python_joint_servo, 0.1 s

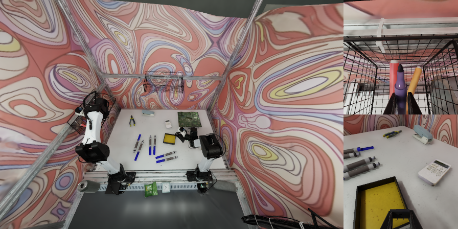R joints 7 100 28 41 -51 -23, 338 -135 83, 46 83 -32, 87 -49 -2, 24. L joints 14 97 109 -82 -54 -64, 296 518 335, -1 83 -56, 100 -1 -3, 14. Camera -135 -55 921, 66 -3 -75, -2 -100 3
right.servo_j([0.118, 1.738, 0.493, 0.717, -0.886, -0.402])
right.gripper.move(0.024)
left.servo_j([0.253, 1.695, 1.906, -1.437, -0.941, -1.122])
left.gripper.move(0.014)

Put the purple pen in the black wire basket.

right.gripper.move(0.000)
left.servo_j([0.264, 1.695, 1.918, -1.440, -0.939, -1.126])
left.gripper.move(0.000)
